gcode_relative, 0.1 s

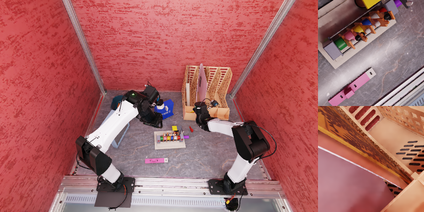R 469 -216 138, 87 -29 -40, -48 -68 -55, 19. L 238 88 254, 4 -43 -90, -45 -82 36, 36. Camera -135 86 872, 63 0 -77, 2 -100 2

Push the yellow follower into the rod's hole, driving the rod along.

T1 G91 G1 X-0.9 Y-3.0 Z14.1 A0.0 B0.0 C0.0 S4.9
